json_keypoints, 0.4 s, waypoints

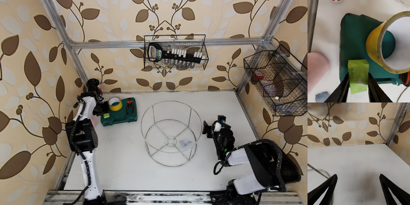R 359 -314 116, 96 -13 -23, -14 -99 -4, 93. L 538 335 85, 32 -9 -94, 16 -98 14, 35. Camera -107 42 879, 66 -3 -75, -9 -100 -4
{"right": {"points": [243.5, -298.3, 144.0, 367.1, -257.9, 118.0, 351.2, -369.7, 114.0]}, "left": {"points": [500.6, 345.5, 198.4, 542.8, 308.2, 88.9, 534.2, 361.9, 81.1]}}

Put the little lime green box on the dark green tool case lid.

{"right": {"points": [243.6, -298.3, 144.1, 367.2, -257.9, 118.2, 351.3, -369.7, 114.2]}, "left": {"points": [501.5, 348.5, 195.0, 544.1, 315.2, 84.9, 535.2, 364.6, 78.2]}}
